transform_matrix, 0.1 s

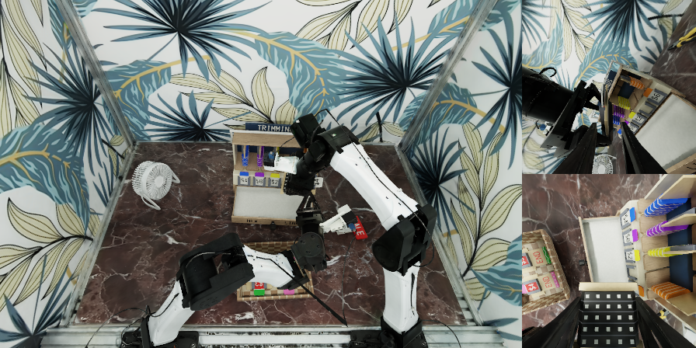R 390 -51 208, 23 29 -93, 96 -22 17, 66. L 328 -98 213, 100 -5 8, 6 -36 -93, 31. Camera -115 58 879, 62 -2 -78, -1 -100 2
right matrix: 0.154 0.962 0.226 0.390 0.931 -0.217 0.293 -0.051 0.331 0.165 -0.929 0.208; gripper: 0.066
left matrix: -0.076 0.056 0.996 0.328 -0.930 -0.365 -0.051 -0.098 0.360 -0.929 0.080 0.213; gripper: 0.031

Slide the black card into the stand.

right matrix: 0.154 0.964 0.219 0.390 0.933 -0.215 0.290 -0.051 0.327 0.159 -0.932 0.206; gripper: 0.055
left matrix: -0.068 0.058 0.996 0.336 -0.933 -0.357 -0.043 -0.094 0.353 -0.932 0.078 0.212
